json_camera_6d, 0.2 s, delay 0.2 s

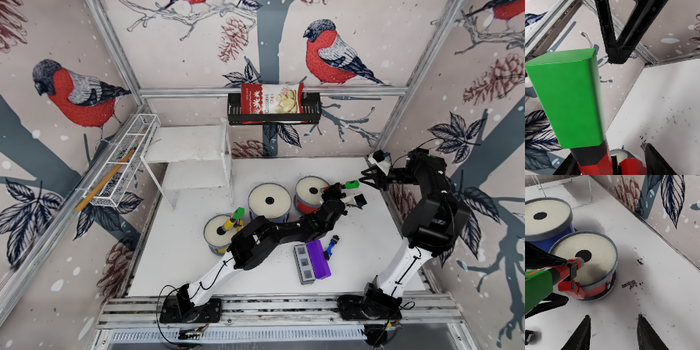R 406 7 854, -73 3 68, 50 -67 56, 39. L 316 61 862, 50 -61 62, 54 78 33, 51. Camera 879, 0 -65 -76
{"right": {"position": [0.406, 0.007, 0.854], "rotation": [-0.472, -0.744, -0.473, 0.496, -0.667, 0.556], "gripper": 0.039}, "left": {"position": [0.316, 0.061, 0.862], "rotation": [0.679, -0.167, -0.715, 0.536, 0.778, 0.328], "gripper": 0.051}}

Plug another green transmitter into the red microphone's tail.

{"right": {"position": [0.406, 0.007, 0.853], "rotation": [-0.472, -0.744, -0.473, 0.494, -0.668, 0.557], "gripper": 0.040}, "left": {"position": [0.317, 0.045, 0.842], "rotation": [0.626, -0.166, -0.762, 0.588, 0.742, 0.322], "gripper": 0.051}}
